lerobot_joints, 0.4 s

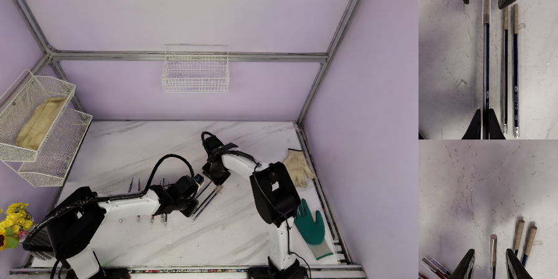R joints 28 115 83 -45 -4 69, 365 -87 49, 15 17 -97, -62 -75 -22, 35. L joints -53 101 57 -17 -7 -11, 262 -1 44, 37 -30 -88, -64 -77 0, 5. Camera -117 -57 906, 63 -2 -78, -1 -100 1
{"right_j1.pos": 27.6, "right_j2.pos": 115.5, "right_j3.pos": 83.2, "right_j4.pos": -45.3, "right_j5.pos": -4.1, "right_j6.pos": 68.8, "right_grip.pos": 38, "left_j1.pos": -52.5, "left_j2.pos": 101.2, "left_j3.pos": 56.8, "left_j4.pos": -17.1, "left_j5.pos": -6.6, "left_j6.pos": -10.6, "left_grip.pos": 6}

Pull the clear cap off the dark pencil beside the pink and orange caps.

{"right_j1.pos": 27.6, "right_j2.pos": 117.3, "right_j3.pos": 83.5, "right_j4.pos": -45.5, "right_j5.pos": -3.9, "right_j6.pos": 68.8, "right_grip.pos": 37, "left_j1.pos": -52.6, "left_j2.pos": 101.4, "left_j3.pos": 57.0, "left_j4.pos": -16.9, "left_j5.pos": -6.6, "left_j6.pos": -10.6, "left_grip.pos": 0}
